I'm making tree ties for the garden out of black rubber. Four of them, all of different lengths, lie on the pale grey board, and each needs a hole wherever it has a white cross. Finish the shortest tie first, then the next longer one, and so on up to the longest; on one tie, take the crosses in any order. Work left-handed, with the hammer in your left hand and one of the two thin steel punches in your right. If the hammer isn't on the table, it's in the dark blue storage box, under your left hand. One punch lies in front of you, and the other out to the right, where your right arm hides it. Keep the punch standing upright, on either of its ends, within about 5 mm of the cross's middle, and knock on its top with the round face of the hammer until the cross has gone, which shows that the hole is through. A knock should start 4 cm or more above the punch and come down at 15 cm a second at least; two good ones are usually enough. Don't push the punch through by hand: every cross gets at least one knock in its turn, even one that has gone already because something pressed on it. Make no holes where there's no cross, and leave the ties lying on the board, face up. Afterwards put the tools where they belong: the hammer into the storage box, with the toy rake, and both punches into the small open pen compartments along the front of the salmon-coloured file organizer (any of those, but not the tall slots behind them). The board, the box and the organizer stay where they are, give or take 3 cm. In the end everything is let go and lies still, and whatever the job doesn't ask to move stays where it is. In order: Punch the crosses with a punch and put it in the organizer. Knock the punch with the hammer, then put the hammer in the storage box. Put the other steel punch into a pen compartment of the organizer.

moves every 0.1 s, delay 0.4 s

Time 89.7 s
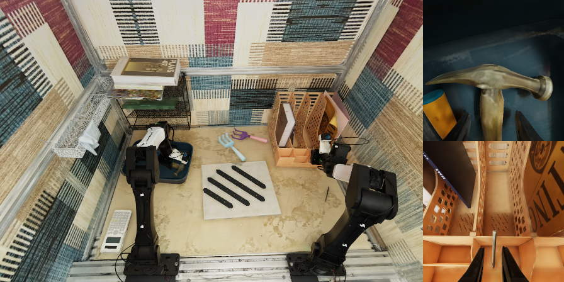C550 R626702405505554584600499494022 L446717397514599497467501405050

R495474462 L500452506513500500500
R498459450 L500427509519500500500
R502464456494504503506 L500417509521500500500
R502477467483508506506 L500422506520500500500
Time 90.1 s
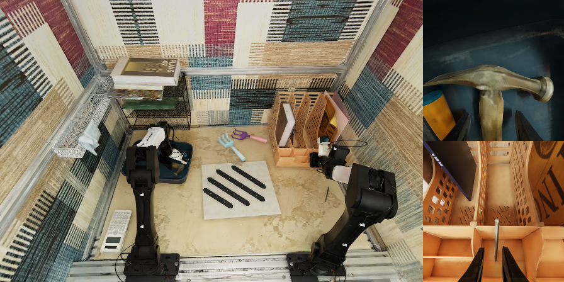C550 R624706401504558581600501495022 L446717397514599496467501405050

R503498470472511510500 L500450502513500500500
R507508464466515512500 L500475499506500500500
R509515454463517513500 L500488498
R509522447461518513500 L500491499
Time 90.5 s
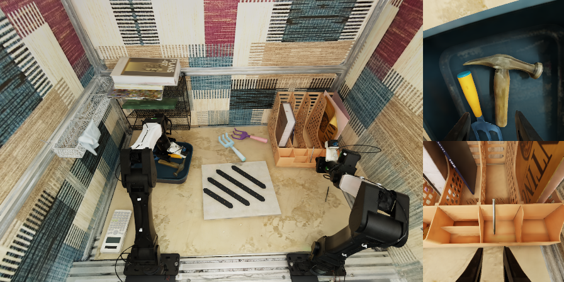C550 R625694388506559581600502491027 L446698400513598514467518407050

R512528441459519512500 L500491499
R512530438458519512500 L500491499
R511529438459517511500 L500491500
R510528440460515510500 L500491500
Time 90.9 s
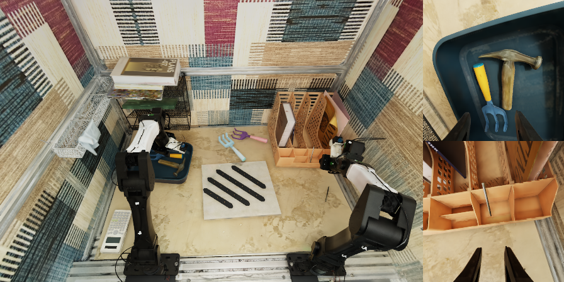C550 R628695381507580560597509476027 L446694400513598518467521408050

R506526448466511508500 L500491500
R504523458471508506500 L500493500
R501511470481505504500 L500496500
R501500481489503502500
